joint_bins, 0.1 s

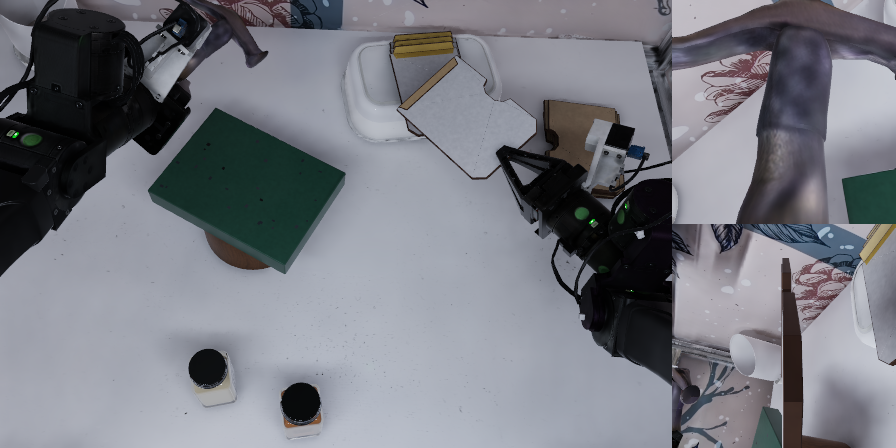R joints -4 88 34 47 -40 65, 408 -221 192, 79 61 -11, 12 -32 -94, 5. L joints -16 90 77 -19 -1 29, 458 171 258, 81 -22 -54, -49 -76 -42, 31. Camera -12 4 833, 45 -3 -89, 1 -100 4

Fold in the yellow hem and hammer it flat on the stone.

128 128 128 128 128 128 0 128 128 128 128 128 128 2
